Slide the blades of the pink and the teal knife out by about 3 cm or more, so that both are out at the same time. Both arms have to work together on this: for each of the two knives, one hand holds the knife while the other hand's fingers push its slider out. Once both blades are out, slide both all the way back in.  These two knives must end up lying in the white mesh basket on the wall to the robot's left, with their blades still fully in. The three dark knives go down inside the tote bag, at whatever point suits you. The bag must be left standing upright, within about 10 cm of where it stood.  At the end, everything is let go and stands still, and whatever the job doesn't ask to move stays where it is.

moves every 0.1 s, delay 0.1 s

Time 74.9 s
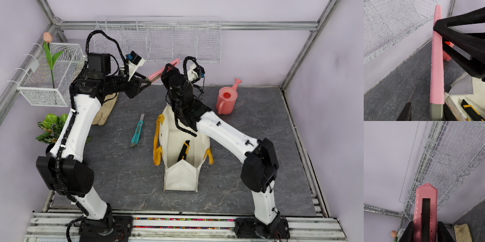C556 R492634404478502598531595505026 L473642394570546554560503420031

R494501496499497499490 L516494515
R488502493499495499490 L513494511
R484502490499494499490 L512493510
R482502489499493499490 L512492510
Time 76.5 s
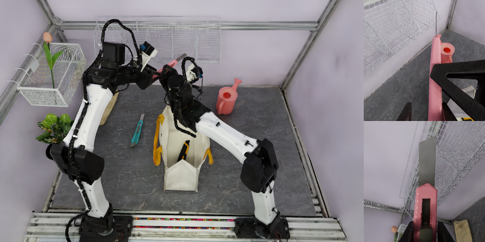C556 R489635403475503597531595505026 L483638400570548554560502420031

R505498502 L500499505
R503498501 L499499503
R502498500 L498499502
R502498500 L498499502
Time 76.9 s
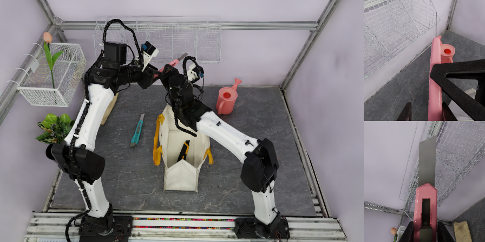C556 R490635404476503597531595505026 L484638401570547554560503420031

R502498500 L498499502
R502498500 L498499502
R502499500 L498500502
hold
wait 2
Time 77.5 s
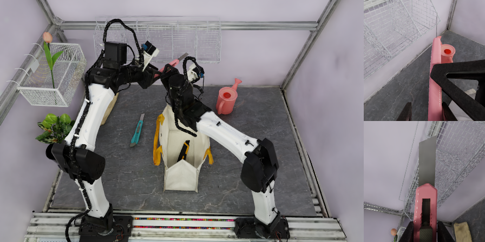C556 R491635404476503597531595505026 L484638401570547554560503420031

hold
L499499498504500501539
L499498496507500503539
L500499488512502505522
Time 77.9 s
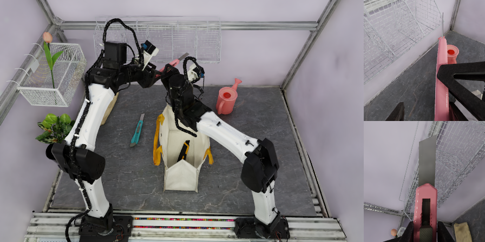C556 R491635404477503597531595505026 L483638404568546558562507422058

R500498501 L500498478516504507500
R501494502 L497496474520505509500
R503491503502501503490 L496497475521505509500
R506491505502502502490 L496500477521506510500
